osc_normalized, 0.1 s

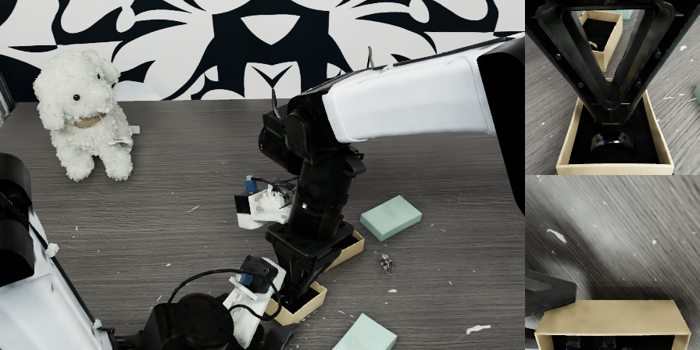R 241 -39 49, -25 21 -95, 72 -61 -32, 15. L 205 -10 26, 69 -58 -43, -65 -76 -2, 46. Camera -138 -25 570, 75 5 -66, 3 -100 -4

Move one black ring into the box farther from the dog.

[-0.001, 0.002, 0.001, 0.005, 0.002, -0.002, 0.96, 0.000, 0.000, 0.000, 0.000, 0.000, 0.000, 0.04]
